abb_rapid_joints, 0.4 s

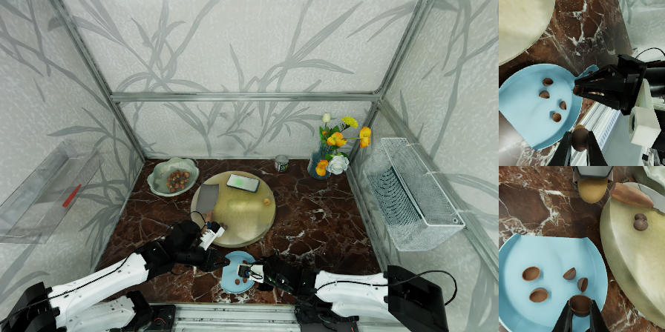R joints 66 58 10 9 8 -24, 133 -60 67, 45 66 -61, 89 -23 40, 18. L joints -46 63 33 -15 31 -34, 134 28 135, 1 -78 -62, -46 -56 69, 15. Camera -112 -62 888, 67 -1 -75, -3 -100 -2
T_ROB_R: MoveAbsJ [66.0,57.8,10.4,9.4,8.1,-23.5], vmax, fine, tool0;
T_ROB_R: g_MoveTo 18.4;
T_ROB_L: MoveAbsJ [-45.9,63.3,33.1,-15.5,30.7,-33.5], vmax, fine, tool0;
T_ROB_L: g_MoveTo 15.1;

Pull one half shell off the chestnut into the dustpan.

T_ROB_R: MoveAbsJ [65.7,57.4,11.3,11.9,7.1,-23.4], vmax, fine, tool0;
T_ROB_R: g_MoveTo 5.4;
T_ROB_L: MoveAbsJ [-45.9,63.3,33.1,-15.5,30.7,-33.4], vmax, fine, tool0;
T_ROB_L: g_MoveTo 0.0;
